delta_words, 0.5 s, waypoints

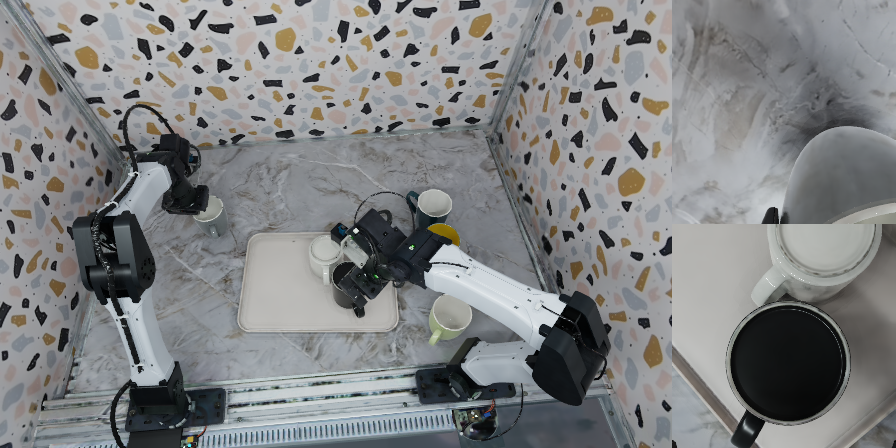R 35 791 380, -32 91 27, 65 0 76, 94. L -383 861 604, -6 97 22, 100 6 -1, 7. Camera 943, -2 84 54, 100 2 0

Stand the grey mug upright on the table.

R left 11 down 34 away 12 tipaway 0 open 1 L right 1 up 2 near 6 tipnear 1 open 47
